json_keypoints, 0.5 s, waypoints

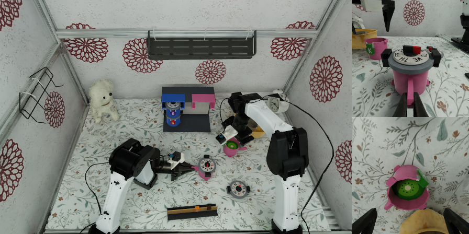R 411 -215 97, 0 -1 -100, 86 51 0, 94. L 293 -14 37, -3 -100 -7, -100 3 2, 7. Camera -124 62 897, 64 -1 -77, -2 -100 0
{"right": {"points": [410.5, -214.2, 217.2, 361.8, -244.6, 97.3, 459.9, -186.0, 97.1]}, "left": {"points": [297.3, 105.9, 46.1, 279.9, -13.3, 37.4, 306.7, -14.1, 37.0]}}

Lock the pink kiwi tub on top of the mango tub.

{"right": {"points": [404.8, -209.4, 187.9, 358.3, -239.3, 66.8, 457.2, -180.1, 69.1]}, "left": {"points": [297.3, 105.9, 46.0, 283.3, -13.4, 37.3, 303.3, -14.0, 37.0]}}
